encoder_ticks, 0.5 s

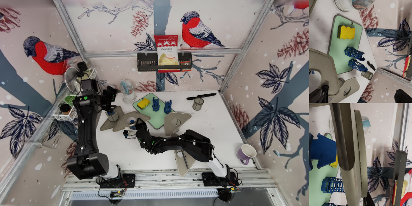R joints 70 128 83 38 54 -84, 328 179 167, 96 26 -9, 9 3 100, 5. L joints 13 82 96 -60 31 -60, 373 298 333, 68 -37 -64, 55 -32 77, 88. Camera -131 70 880, 65 1 -76, -1 -100 -2
2847,3506,2989,2475,2662,1094,5,2192,2985,3135,1362,2405,1367,88

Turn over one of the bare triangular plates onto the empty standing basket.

2839,3597,2981,2580,2660,1099,0,2192,2985,3135,1362,2405,1367,89
